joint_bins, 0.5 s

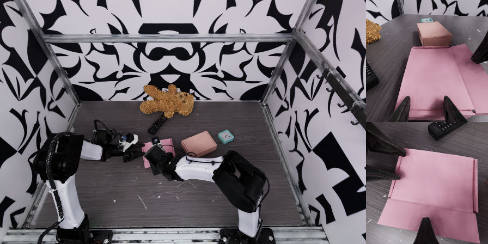R joints 56 107 64 -10 20 26, 306 39 74, 59 27 -76, 39 -92 -2, 0. L joints -4 117 50 21 65 47, 376 127 54, 22 -92 -32, -98 -22 -3, 45. Camera -120 -52 878, 63 -2 -78, -1 -100 1

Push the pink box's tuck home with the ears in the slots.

128 132 126 134 128 128 0 128 128 128 128 128 128 123
